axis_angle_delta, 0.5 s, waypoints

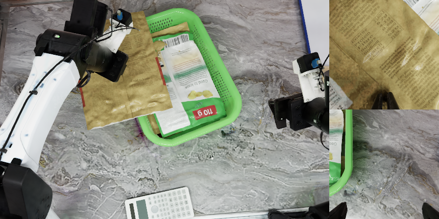R 278 -246 184, 62 14 -77, 21 -98 -1, 87. L 411 150 166, 34 -25 -91, -56 -83 1, 5. Camera 41 54 835, 34 -1 -94, -8 -100 -1

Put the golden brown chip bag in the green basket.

right rotation: -0.42 0.25 -0.87 0.3; gripper: 8.7
left position: 0.1 -12.0 -1.0; rotation: 0.19 -0.14 0.97 4.0; gripper: 0.0
